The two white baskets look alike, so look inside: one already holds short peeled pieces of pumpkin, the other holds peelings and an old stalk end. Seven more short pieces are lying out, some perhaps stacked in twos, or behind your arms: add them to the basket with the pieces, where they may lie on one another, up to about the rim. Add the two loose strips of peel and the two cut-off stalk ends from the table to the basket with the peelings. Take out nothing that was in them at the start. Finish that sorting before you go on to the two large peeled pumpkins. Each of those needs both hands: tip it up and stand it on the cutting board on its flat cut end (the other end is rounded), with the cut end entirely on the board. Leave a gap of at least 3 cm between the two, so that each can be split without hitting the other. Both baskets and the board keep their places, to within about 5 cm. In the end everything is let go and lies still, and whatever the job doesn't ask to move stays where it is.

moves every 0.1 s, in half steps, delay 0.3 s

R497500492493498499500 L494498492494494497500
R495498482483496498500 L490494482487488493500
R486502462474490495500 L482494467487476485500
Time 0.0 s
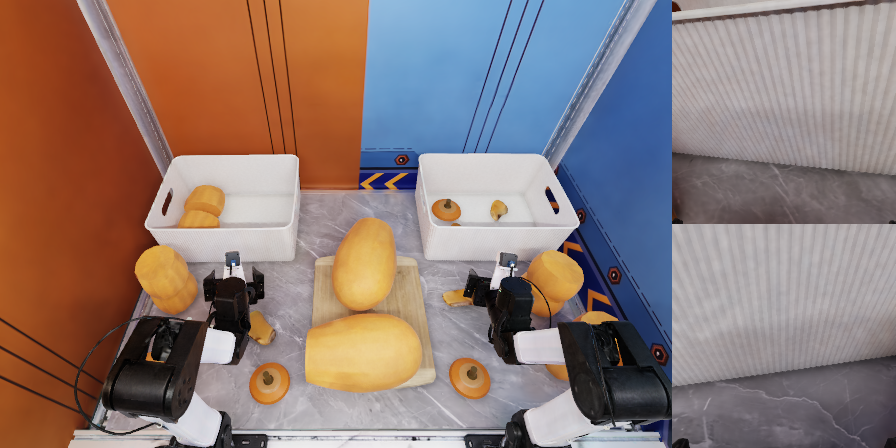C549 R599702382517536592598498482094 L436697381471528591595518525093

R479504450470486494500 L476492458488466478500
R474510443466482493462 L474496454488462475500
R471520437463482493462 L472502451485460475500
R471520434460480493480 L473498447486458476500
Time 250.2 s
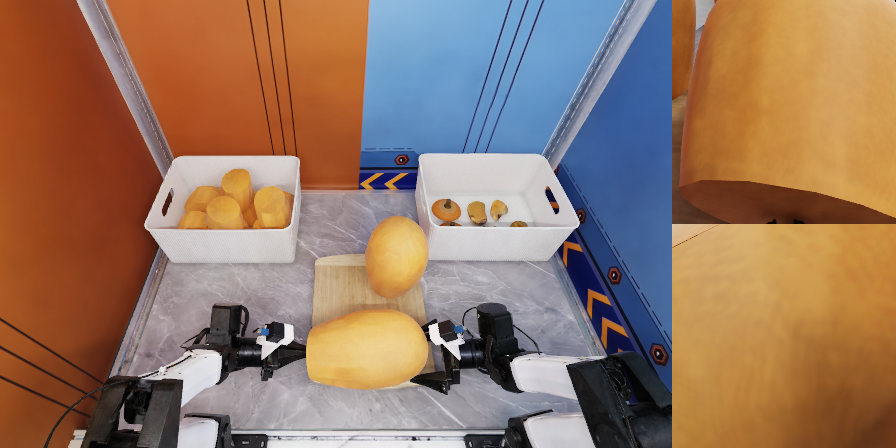C549 R540700326403522503506511599096 L487697329597523512512501401008

R501362496552476524500 L552406494544550462500
R501364496552478524500 L554402493547552459500
R500368497549478524500 L553402490545552457500
R501372496547480523500 L553400487547554456500
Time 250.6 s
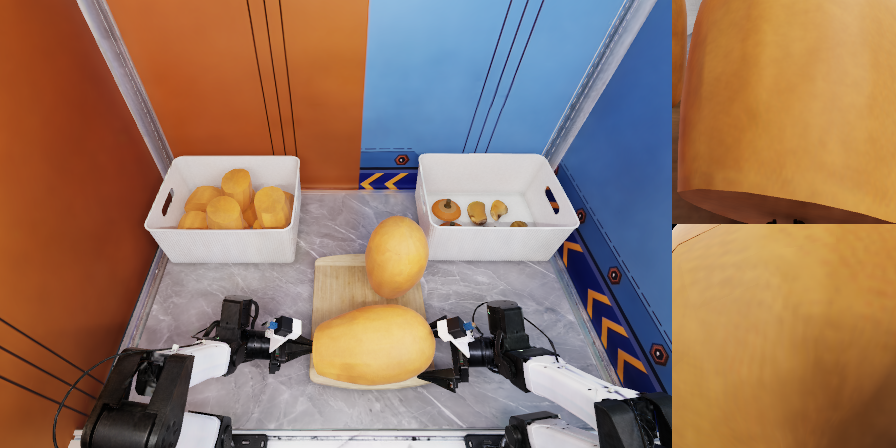C549 R543696327403525508511510599096 L491697331597521507507501400008

R501376496543480521500 L553398484548556457500
R503380497540480521500 L553394484551556457500
R503384500536482523500 L553394484554556457500
R504390498533482523500 L553396481552556456500
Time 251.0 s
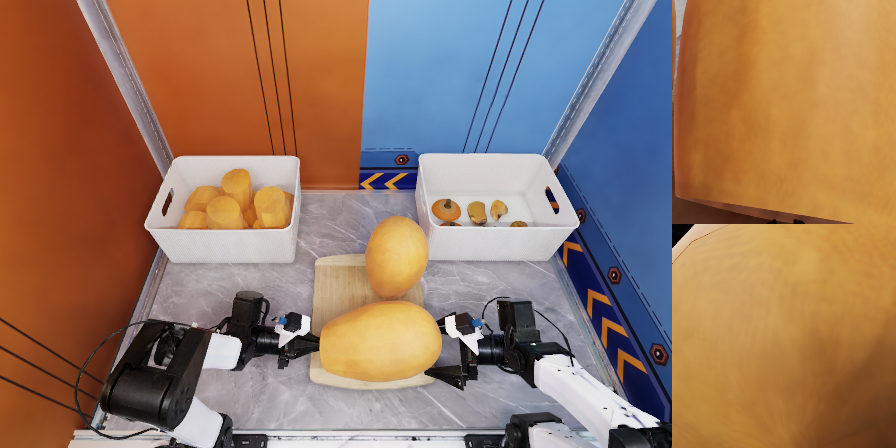C549 R546693327405527511514509599096 L495699333598519503503499400008

R504398498531484526500 L553398478551554457500
R506404497528486529500 L553396478552552459500
R504408498526490530500 L552394480557550460500
R504410501526490530500 L552392480558548461500
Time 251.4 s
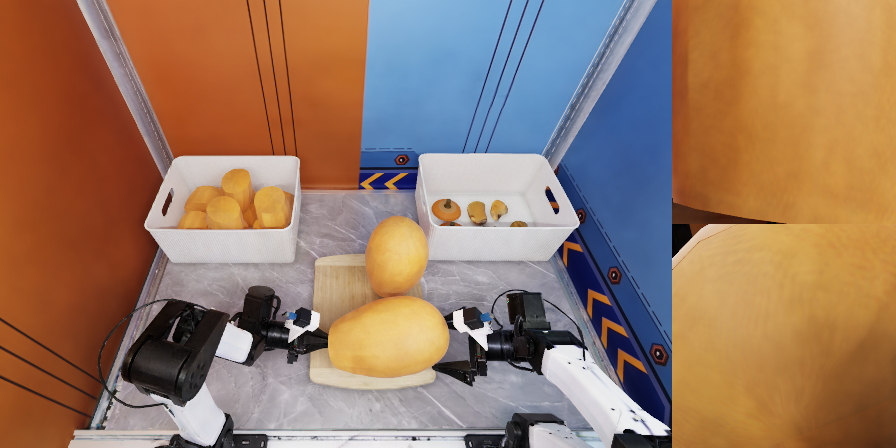C549 R551688329406532514518509598096 L501701336599517496497499400008

R503410503526492530500 L549392480560548460500
R502412504525492532500 L549394480561546461500
R497416506526494530500 L543400477561544461500
R493418507526494530500 L539404473560544463500
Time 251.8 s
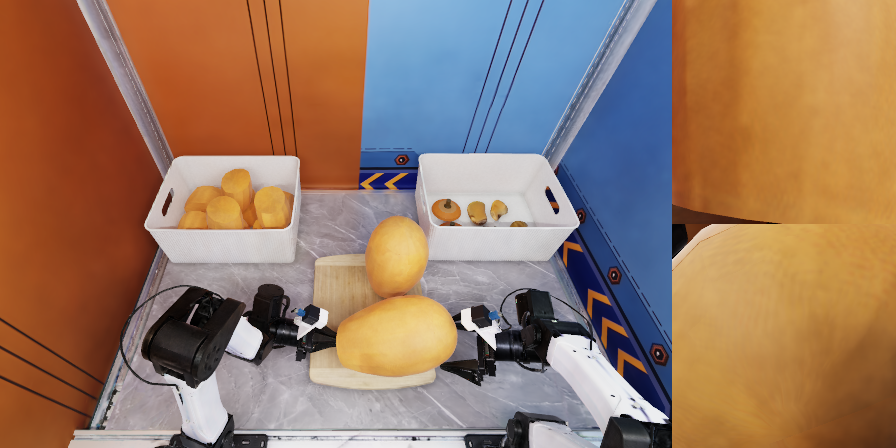C549 R555688329407533516520511597096 L505701337599514492492496400008

R486424509528492532500 L532414475556542467500
R480432509528490532500 L529424475550540470500
R475430509529488533500 L523430478547536473500
R473428508532488533500 L521440481542530476500
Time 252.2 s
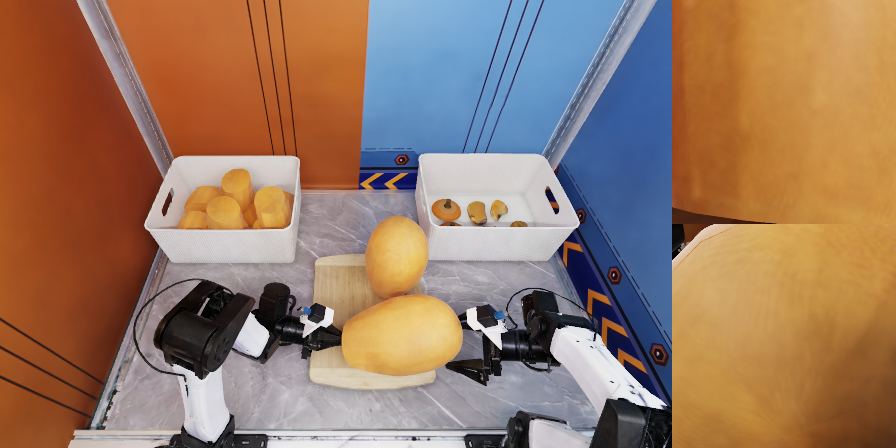C549 R558688329407534517522510597096 L508702337599513489490497401008

R468424505531486534500 L517446488538524480500
R465420503531486534500 L512454493532518486500
R465422500531484532500 L510460495528512491500
R466426495528484529500 L510466498524508495500
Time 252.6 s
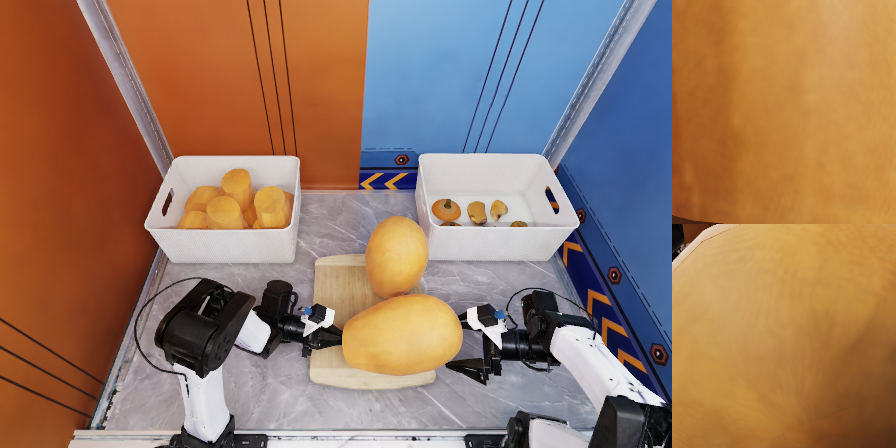C549 R557688329407533517522511597096 L508702337598513486486500401008

R464428494525482526500 L507470501524506495500
R463430493522484523500 L507472504524506495500
R467436491521484522500 L507472504522506494500
R467442491518484519500 L507474507524504495500
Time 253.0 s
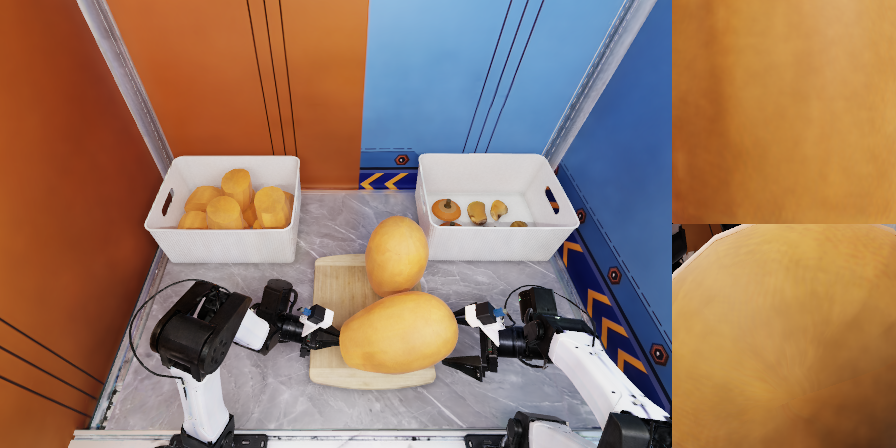C549 R555685330406530517520508598096 L507703337598516486486500401008

R469446493515486517500 L507474510523502496500
R470450491513486515500 L506476511523502496500
R470456491512488511500 L506478511523502496500
R470462491509490508500 L505480515523500496500
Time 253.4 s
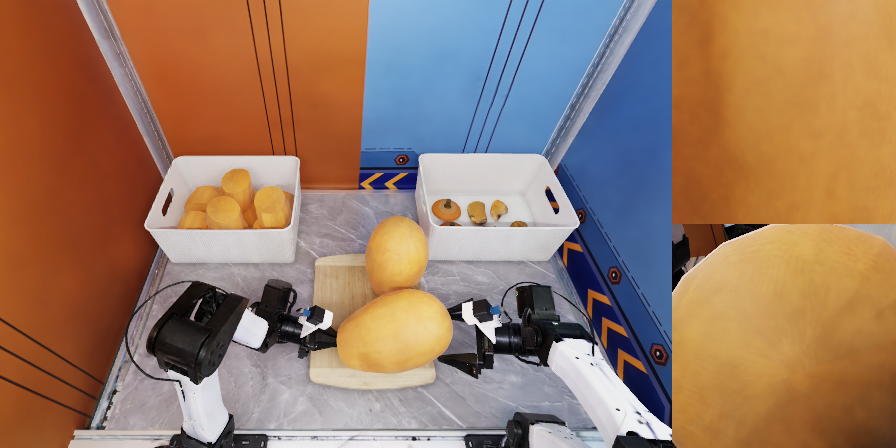C549 R552682331405528517519505598096 L506704337597518486486500401008

R473468491507492507500 L505478515523500496500
R480472489507492507500 L506476517523500496500
R487478491506492505500 L506474517522502494500
R490480490506492505500 L509472517522502494500
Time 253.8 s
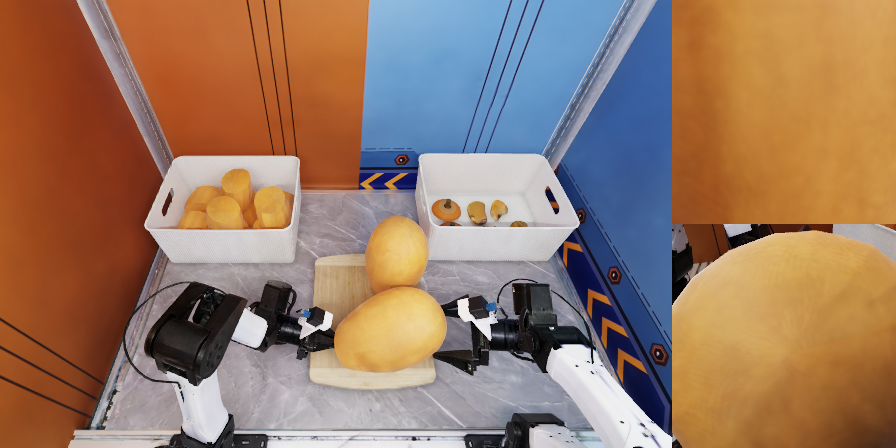C549 R549679331405526516518503598095 L506705337597520487487499401008

R490482490506492505500 L508472515522502494500
R490482490506492505500 L508472515522502494500
R490482490506492505500 L508472515521502492500
R490482490509492505500 L509474514518502492500
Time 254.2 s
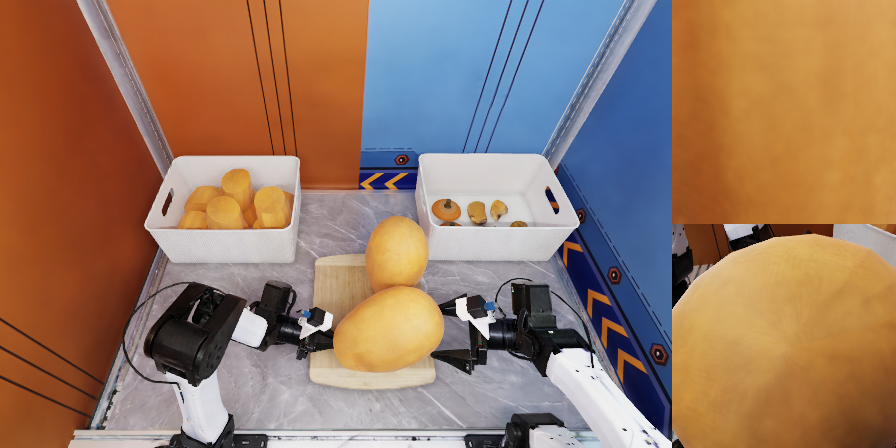C549 R548678331405526516518503598095 L505706337597521487487499401008

R490482488509492505500 L507474512515502492500
R490482488509490505500 L507474512515502492500
R490482488509490505500 L507474512515502492500
R490480488509490505500 L507474512514504491500
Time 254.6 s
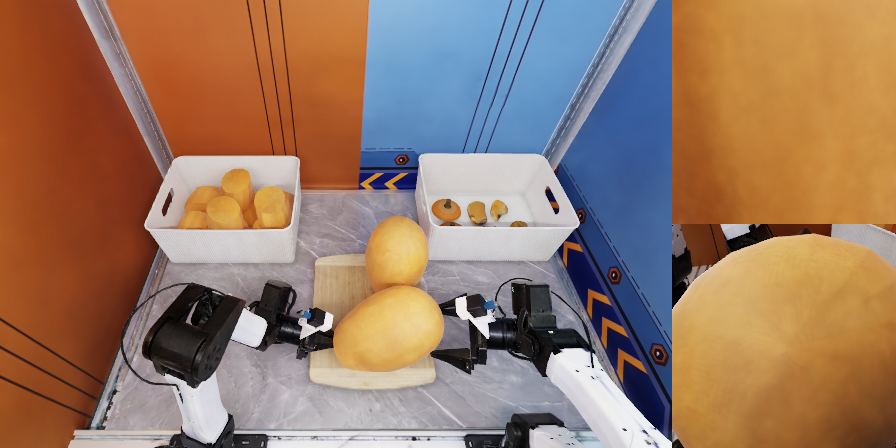C549 R548678331405526517518505598095 L505706337597522488487502401008

R490480488509490505500 L507474512514504491500
R490482488509490505500 L506480503510504493500
R490482488509490505500 L504486496505506494500
R490480488509490505500 L502490489503508494500
R490480488509490505500 L501496482498510496500
R487480491510494507500 L477494481494506497500
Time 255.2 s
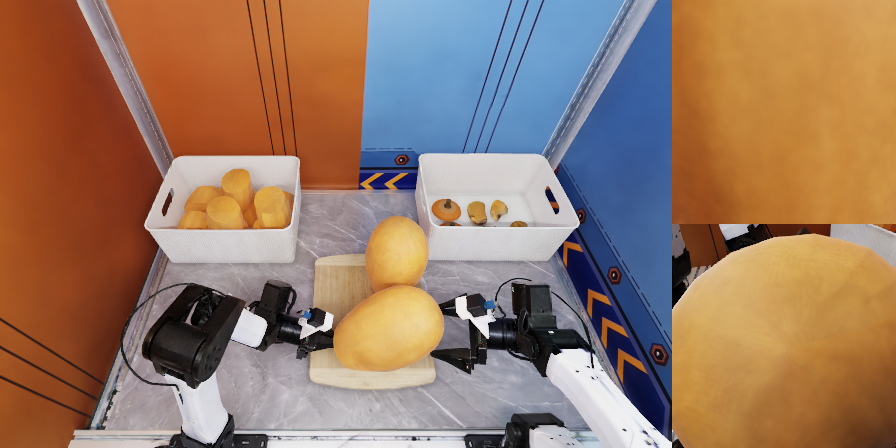C549 R548679332405526517519505598095 L505705337597522488487502401008

R486480495510498507500 L455494480490504499500
R481480496512502508500 L433480484486498498540
R480482501510504507500 L417472486479494499540
R480484503507504507500 L434458479473494502540
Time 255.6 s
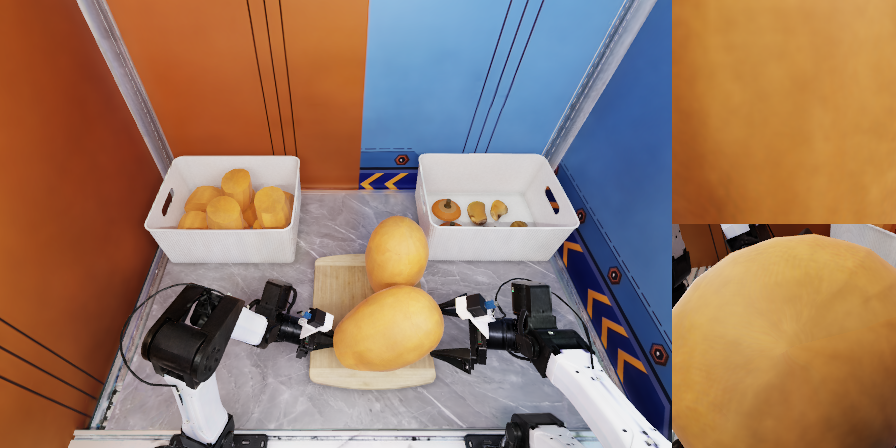C549 R548678331405525517519505598095 L505705337596523487486505401008

R482486508506506505500 L456450467468498505540
R486490509504506504500 L474450454465502505536
R486492509504508501500 L485446461465502505517
R486492509504508501500 L491444469465502505500
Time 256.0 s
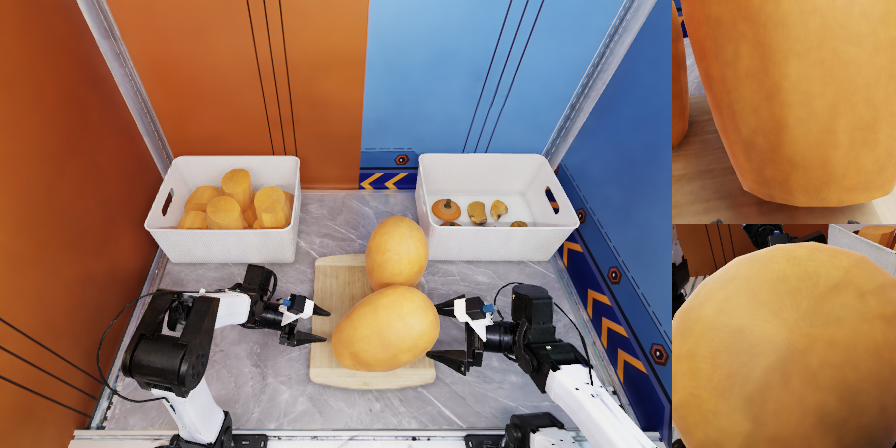C549 R546677331404521519520502598095 L495696343597522492489512401066

R488494510503508500500 L492454473466500507500
R489496512503508500500 L511456477470506505500
R489498512503510500500 L528462476472512504500
R489498512504508501500 L539466479473514505500
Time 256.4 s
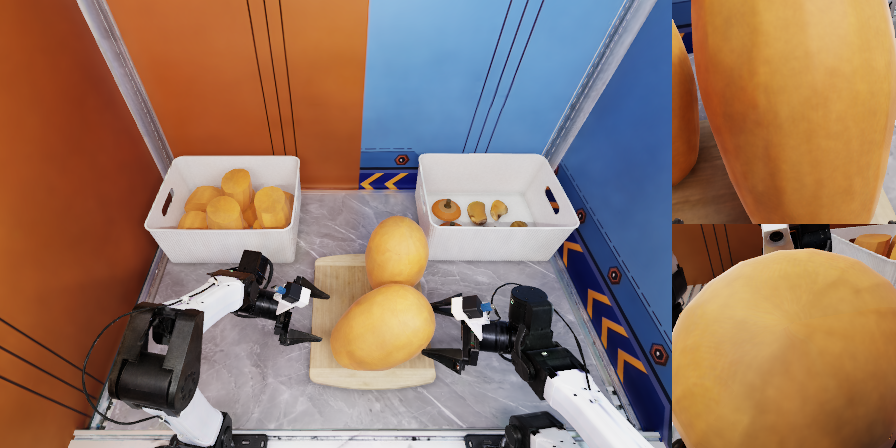C549 R543676331404519521522503598095 L495683342597522490487512402093

R493500510506508500500 L526486478470510505500
R495500509503508500500 L519496482469506507500
R495500509504508498500 L515502484468504508500
R495502509504508498500 L518500487469506507500
